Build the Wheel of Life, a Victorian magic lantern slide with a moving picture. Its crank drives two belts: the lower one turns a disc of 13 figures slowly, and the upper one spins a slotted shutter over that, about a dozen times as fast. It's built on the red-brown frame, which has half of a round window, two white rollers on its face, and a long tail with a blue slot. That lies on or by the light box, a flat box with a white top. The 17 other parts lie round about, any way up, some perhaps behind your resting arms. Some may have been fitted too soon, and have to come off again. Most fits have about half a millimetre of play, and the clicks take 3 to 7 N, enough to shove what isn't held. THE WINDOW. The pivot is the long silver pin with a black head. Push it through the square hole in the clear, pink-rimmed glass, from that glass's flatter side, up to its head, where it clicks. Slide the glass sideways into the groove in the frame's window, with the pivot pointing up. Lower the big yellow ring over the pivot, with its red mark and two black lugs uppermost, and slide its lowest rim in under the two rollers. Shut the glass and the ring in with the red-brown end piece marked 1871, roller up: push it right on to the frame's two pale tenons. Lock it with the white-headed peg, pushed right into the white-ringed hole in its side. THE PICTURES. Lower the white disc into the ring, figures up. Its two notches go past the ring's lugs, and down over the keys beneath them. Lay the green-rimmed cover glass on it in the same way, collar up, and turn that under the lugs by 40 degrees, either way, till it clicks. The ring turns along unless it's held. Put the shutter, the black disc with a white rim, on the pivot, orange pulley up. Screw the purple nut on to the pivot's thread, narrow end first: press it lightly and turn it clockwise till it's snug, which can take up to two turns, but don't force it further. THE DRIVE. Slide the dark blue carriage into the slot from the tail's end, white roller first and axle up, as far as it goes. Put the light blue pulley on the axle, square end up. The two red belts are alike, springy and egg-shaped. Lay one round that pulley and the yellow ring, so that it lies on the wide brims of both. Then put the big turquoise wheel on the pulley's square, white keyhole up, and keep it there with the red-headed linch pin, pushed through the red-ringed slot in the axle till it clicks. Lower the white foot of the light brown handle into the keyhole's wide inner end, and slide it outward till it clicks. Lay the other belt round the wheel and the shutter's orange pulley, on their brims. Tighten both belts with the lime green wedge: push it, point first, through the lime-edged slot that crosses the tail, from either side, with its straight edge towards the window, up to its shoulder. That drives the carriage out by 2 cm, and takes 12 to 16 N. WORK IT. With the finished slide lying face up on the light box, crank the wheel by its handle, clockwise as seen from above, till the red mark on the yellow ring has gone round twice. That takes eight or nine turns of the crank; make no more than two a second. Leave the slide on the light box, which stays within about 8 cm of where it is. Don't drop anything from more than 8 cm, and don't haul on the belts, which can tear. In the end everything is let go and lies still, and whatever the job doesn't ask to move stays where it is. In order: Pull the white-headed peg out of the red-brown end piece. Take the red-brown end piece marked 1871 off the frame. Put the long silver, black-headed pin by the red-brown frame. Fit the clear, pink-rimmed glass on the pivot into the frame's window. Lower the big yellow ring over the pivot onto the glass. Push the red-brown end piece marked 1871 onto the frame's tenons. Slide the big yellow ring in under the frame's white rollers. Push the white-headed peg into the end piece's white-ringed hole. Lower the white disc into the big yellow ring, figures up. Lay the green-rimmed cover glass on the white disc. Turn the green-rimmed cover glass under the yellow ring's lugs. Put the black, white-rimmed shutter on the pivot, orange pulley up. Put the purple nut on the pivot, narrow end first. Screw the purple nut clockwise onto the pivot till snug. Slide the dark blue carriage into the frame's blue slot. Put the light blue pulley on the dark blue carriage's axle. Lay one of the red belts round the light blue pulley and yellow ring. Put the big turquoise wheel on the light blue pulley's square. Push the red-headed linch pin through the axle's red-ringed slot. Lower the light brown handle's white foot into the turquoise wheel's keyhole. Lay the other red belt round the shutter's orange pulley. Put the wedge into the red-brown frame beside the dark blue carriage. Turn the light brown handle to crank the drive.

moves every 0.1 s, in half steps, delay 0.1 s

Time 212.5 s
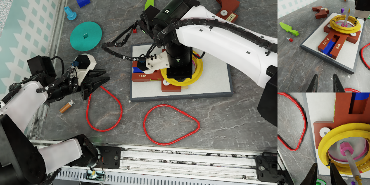C569 R504654311503599490504510599023 L445652318577548542547502412021

hold
R505488512505506510500
R510476523507512518500
R533480538510522525507
R547480547514528533507
R533478536514524531500
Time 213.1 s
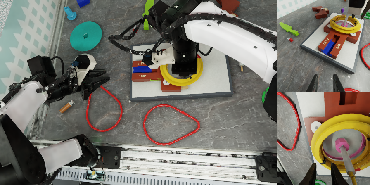C569 R511656316498600491513509599029 L445652318577548542547502412021

R529480538516524533506
R531486540516524533506
R526492526512520527500
R533488542514524529506
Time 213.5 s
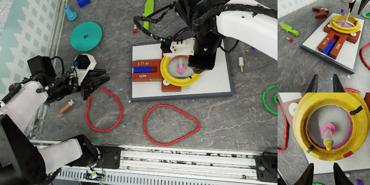C569 R521656321488599496526507596035 L445652318577548542547502412021

R533488550518524531506
R523488539516520529500
R527486546518522529506
R526486554520522531506
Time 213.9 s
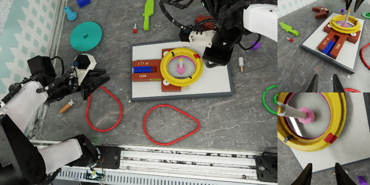C569 R530658327481598501538506592043 L445652318577548542547502412021

R517484547518518529500
R526484554520520529507
R528484560524520528507
R521484551522518527500
